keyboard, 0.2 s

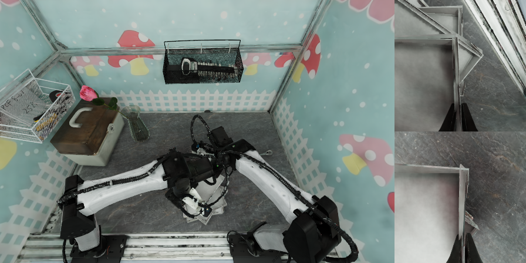R 47 641 315, -32 92 22, 56 -1 83, 4. L -52 636 190, 0 100 0, -63 0 -78, 5. Camera 796, 0 78 62, 100 0 0

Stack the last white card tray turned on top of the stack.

R> d7 f5 s9 x4 L> d7 f4 s9 x5
